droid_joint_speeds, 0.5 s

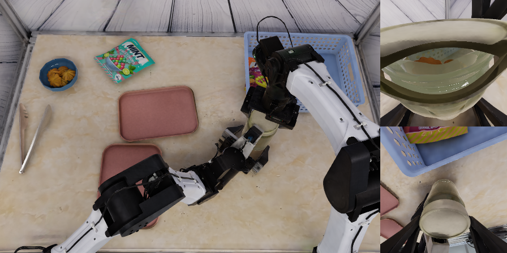R joints 18 116 102 -77 0 41, 369 -190 124, -1 0 -100, -40 -92 1, 78. L joints -59 139 71 49 -17 -3, 351 -174 31, 72 -63 -29, -67 -74 -5, 86. Camera 6 12 856, 42 -1 -91, 0 -100 1

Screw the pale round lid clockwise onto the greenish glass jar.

[0.00, 0.00, 0.00, 0.00, 0.00, 0.00, 0.13, 0.01, 0.04, 0.10, -0.06, 0.01, 0.00, 0.00]
